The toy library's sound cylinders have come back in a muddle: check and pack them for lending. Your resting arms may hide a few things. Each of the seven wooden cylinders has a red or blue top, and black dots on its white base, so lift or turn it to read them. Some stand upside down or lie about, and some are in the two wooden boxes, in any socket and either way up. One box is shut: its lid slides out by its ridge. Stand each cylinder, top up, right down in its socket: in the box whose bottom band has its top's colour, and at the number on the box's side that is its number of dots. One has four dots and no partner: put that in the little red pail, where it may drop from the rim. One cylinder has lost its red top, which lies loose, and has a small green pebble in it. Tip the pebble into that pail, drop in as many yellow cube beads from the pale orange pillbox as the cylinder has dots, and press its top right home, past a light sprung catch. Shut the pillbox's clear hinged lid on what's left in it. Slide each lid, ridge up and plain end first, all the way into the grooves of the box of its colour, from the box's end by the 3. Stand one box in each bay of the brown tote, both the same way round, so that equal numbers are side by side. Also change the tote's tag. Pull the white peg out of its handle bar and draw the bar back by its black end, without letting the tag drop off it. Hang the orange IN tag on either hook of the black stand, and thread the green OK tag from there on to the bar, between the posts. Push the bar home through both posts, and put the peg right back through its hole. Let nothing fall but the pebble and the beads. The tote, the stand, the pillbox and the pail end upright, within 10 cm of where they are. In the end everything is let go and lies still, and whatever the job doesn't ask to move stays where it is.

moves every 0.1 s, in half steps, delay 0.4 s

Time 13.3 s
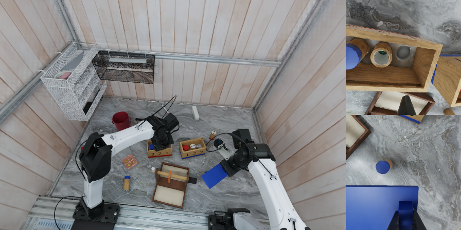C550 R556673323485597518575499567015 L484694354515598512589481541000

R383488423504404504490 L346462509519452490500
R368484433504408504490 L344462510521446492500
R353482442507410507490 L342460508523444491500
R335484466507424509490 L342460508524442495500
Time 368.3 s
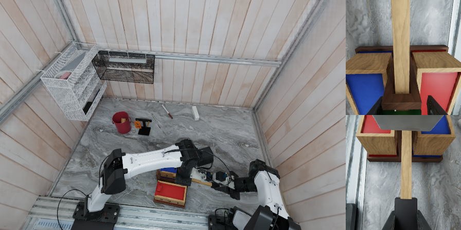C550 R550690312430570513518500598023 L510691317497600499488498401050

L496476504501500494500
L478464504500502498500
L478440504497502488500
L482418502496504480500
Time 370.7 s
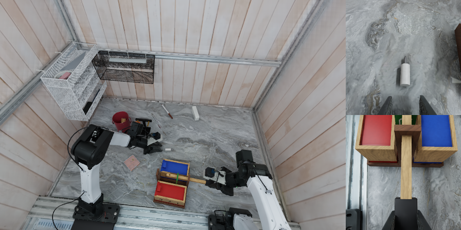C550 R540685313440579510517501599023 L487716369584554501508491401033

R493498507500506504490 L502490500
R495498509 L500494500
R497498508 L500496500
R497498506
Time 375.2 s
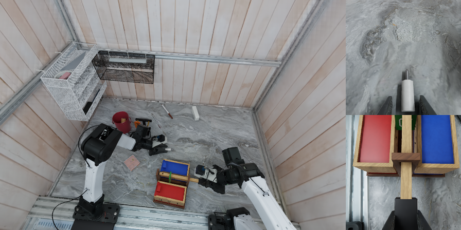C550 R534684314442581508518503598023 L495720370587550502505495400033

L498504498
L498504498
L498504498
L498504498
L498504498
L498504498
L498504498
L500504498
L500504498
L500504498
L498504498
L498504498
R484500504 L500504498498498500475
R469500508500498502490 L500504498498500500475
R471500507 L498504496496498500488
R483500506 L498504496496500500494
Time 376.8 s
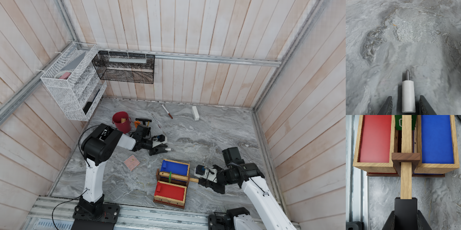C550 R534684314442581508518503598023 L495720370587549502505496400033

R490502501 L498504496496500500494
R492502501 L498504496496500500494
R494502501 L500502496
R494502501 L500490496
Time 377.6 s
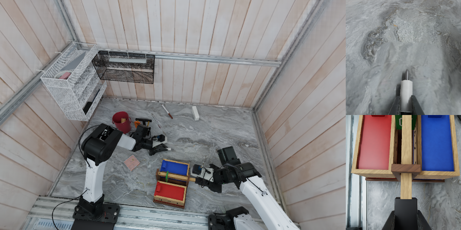C550 R531684315442581509517502598023 L495720370587549503506496400014

L503454508506500499490
L503448512510500497490
L506444513512500497490
L508442517515500494490
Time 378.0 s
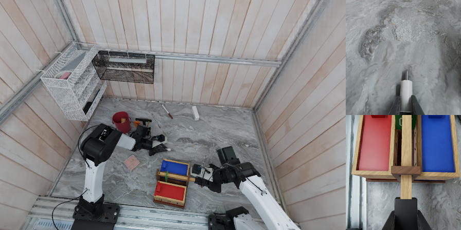C550 R530684315442581508517503598024 L495720369586551501506492400014

L508444521517500494490
L511444523519500492490
L511444525519500492490
L511444525521500492490
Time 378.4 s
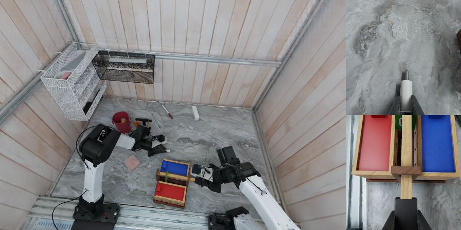C550 R530685315442581508517503598024 L494720366585553498506487401014

L511444525521500492490
L511448525519500492490
L510460519515502492490
L508478515511502495490
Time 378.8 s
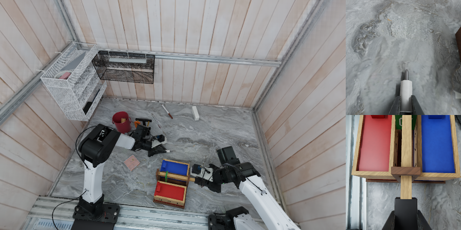C550 R530685315441581508517503598024 L493719366585553499506487401014

L507488511508502497490
L505490509506502497490
L505494506
L502496502
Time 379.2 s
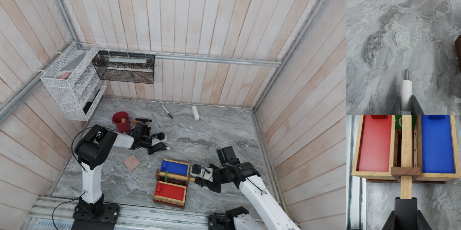C550 R530685315441581508517503598024 L494714369586551502506493400014

hold
hold
hold
R490500501
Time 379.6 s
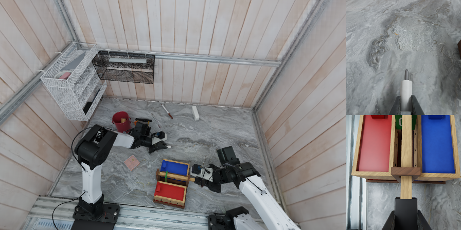C550 R530685315441581508517503598024 L495713370586550503506495400014

R482500504
R479500506
R485500506
R486500504
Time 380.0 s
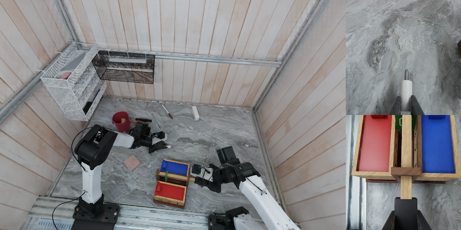C550 R530685315441581508517503598024 L495713370587550503506496400013

R486500504
R485500506
R483500506
R489500505
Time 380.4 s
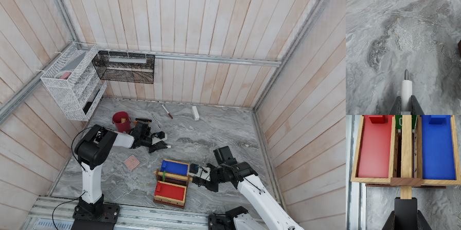C550 R527685316441580508517503598023 L495713370587550503506496400013

R494498505
hold
hold
hold
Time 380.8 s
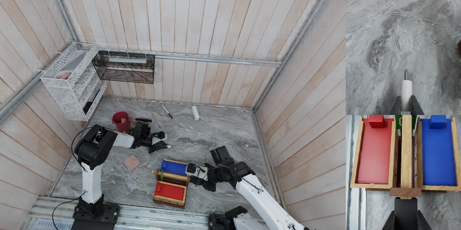C550 R525685316441580508517503598023 L495713370587550503506496400013

hold
hold
hold
hold
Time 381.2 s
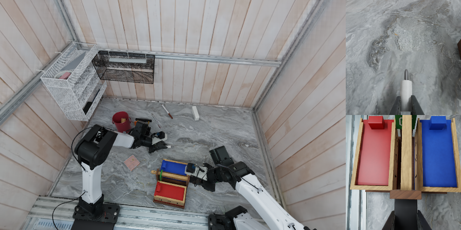C550 R524685316441580508518504598023 L495713370587550502505495400013

hold
L489492477461480510490
L476484452424462521490
L473466437404452527490
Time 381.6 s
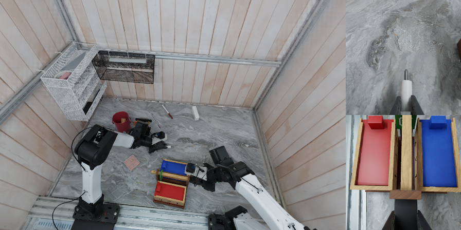C550 R524685316441580508518503598023 L495713370587550502505495400013

L468462431401446531490
L466472427399444536490
L464476428400440538490
L462472432402438541490
L464462436406436541490
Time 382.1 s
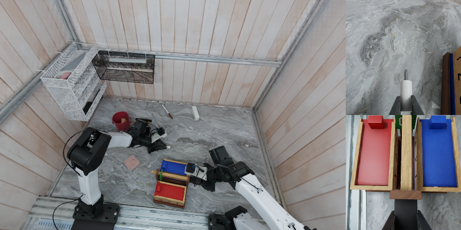C550 R524685316441580508518503598023 L493704362583555498521464409013

L463454438410434542490
L460454434410434544490
L458454430413432548490
L458452430413432552490
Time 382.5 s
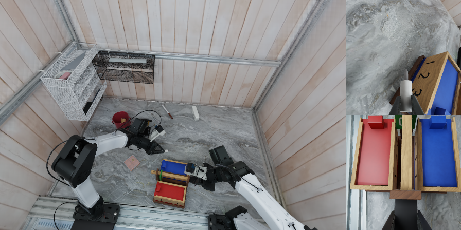C550 R524685316441581508517503598023 L489696349576564491548434442013

L456452429418430554490
L454450429420428557490
L451454427422428559490
L451454427427428563490
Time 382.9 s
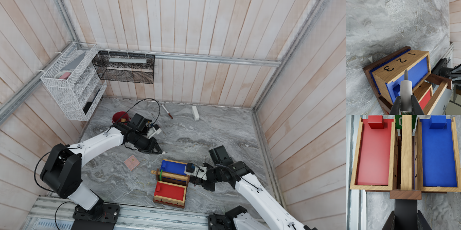C550 R524685316441581508517503598023 L487683339569571485570430486013

L452464431431428564490
L454470435435428566490
L461500444441436567490
L468528451447444566490
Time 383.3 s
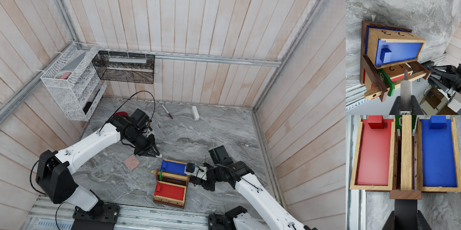C550 R524685316441581508517503598023 L485670328559577478580448531013

L471562461456460559490
L475578471465470550490
L476574483478480537490
L479574490487488530490
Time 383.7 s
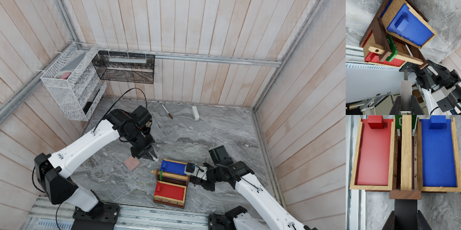C550 R524685316441581508517503598023 L484662320549583472575477562013

L484558498493492523490
L486544502496494519490
L484536504498496516490
L482534500496496519490
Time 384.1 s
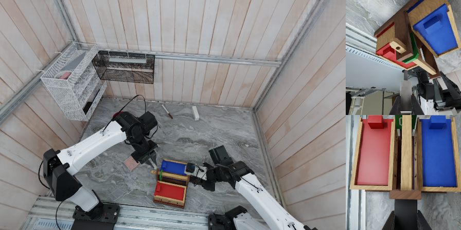C550 R524685316441581508517503598023 L483668316540585465570496571013

L482532498496498519490
L482532498496498519490
L484528498496498517490
L486518498497498512490
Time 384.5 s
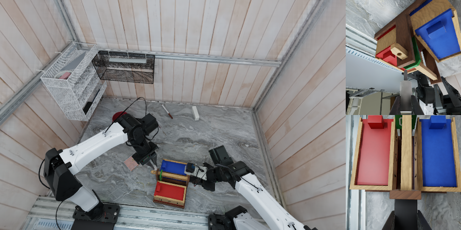C550 R524685316441581508517503598023 L484670316540585465569497572013

L490508497499500506490
L494502497
L498500496
L500498496
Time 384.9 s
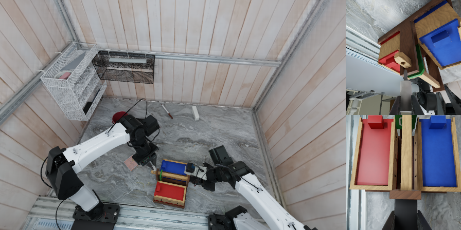C550 R524685316441581508517503598023 L482674317535587465569502573013

hold
hold
hold
hold
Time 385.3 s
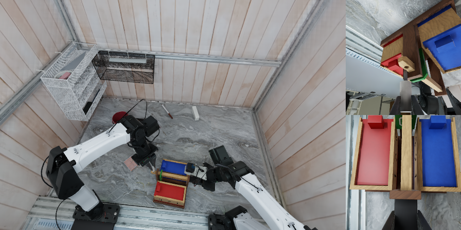C550 R524685316441581508517503598023 L481674316534587465568503573013

L502500500
L502504500
L504504500
L506504499
L508502503
L506502503
L507502505
L507502505
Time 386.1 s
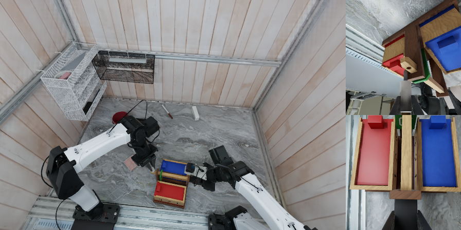C550 R524685316441581508517503598023 L481675315533587464569504573013

L507502505
L506502503
L504502504
hold
hold
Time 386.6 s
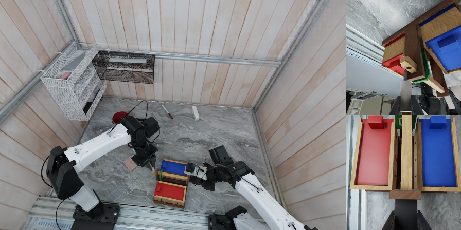C550 R524685316441581508517503598023 L481675316533587464569503572013

hold
hold
L500502500
L500504500
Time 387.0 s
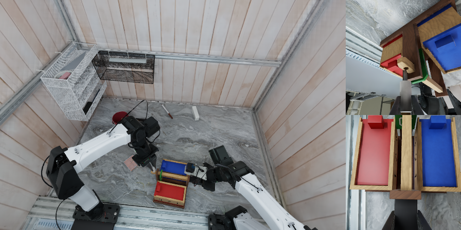C550 R524685316441581508517503598023 L482675316534587465569503572013

L500508500
L502510500500498498490
L502514500
L502518500
L502510500
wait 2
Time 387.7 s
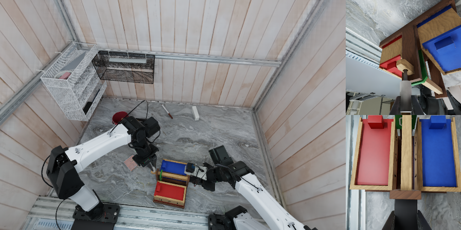C550 R524685316442581508517503598023 L482677316534587465568503573013

L502496498
L502496498
L502496498
L502496498
